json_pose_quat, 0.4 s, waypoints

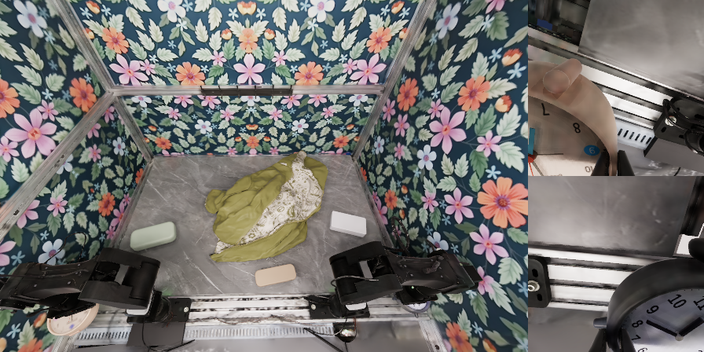R 12 -485 88, -1 -1 -100, 7 -100 1, 11. L 6 478 105, 0 2 -100, 35 -94 -2, 5. Camera -121 -42 857, 64 -2 -77, -2 -100 0
{"right": {"position": [0.012, -0.485, 0.088], "rotation": [0.005, 0.999, 0.036, -0.007], "gripper": 0.011}, "left": {"position": [0.006, 0.478, 0.105], "rotation": [0.008, -0.984, -0.179, -0.001], "gripper": 0.005}}

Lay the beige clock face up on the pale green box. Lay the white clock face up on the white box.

{"right": {"position": [0.172, -0.424, 0.083], "rotation": [-0.006, 1.000, 0.003, -0.005], "gripper": 0.000}, "left": {"position": [0.161, 0.416, 0.100], "rotation": [-0.003, -0.978, -0.210, 0.004], "gripper": 0.000}}
